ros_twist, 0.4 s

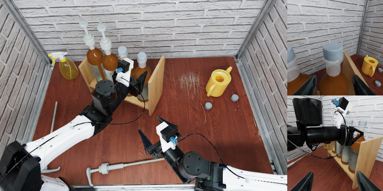R 188 -32 300, 82 58 3, 58 -82 0, 70. L 406 11 324, 84 -55 -2, -55 -84 -1, 59. Camera -49 -22 892, 52 2 -86, -2 -100 -3

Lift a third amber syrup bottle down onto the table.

right_twist: {linear: {x: 0.000, y: 0.000, z: 0.000}, angular: {x: 0.00, y: 0.00, z: 0.00}}
right_gripper: {position: 0.071}
left_twist: {linear: {x: 0.047, y: -0.035, z: -0.002}, angular: {x: 0.00, y: 0.00, z: -0.01}}
left_gripper: {position: 0.052}
